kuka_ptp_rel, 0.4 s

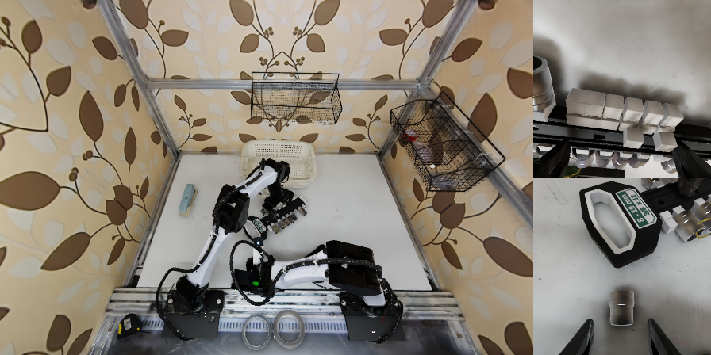R joints 85 117 71 -30 43 71, 147 82 37, 70 12 -71, 16 -99 -1, 44. L joints -35 146 130 -80 18 -81, 362 -6 33, -23 -22 -95, 74 -67 -2, 89. Camera -137 43 890, 62 2 -78, 1 -100 -1

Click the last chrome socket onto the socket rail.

R: PTP_REL {A1 0.01, A2 1.04, A3 -0.55, A4 1.54, A5 0.01, A6 0.01}
R: GRIP(44.9)
L: GRIP(89.8)
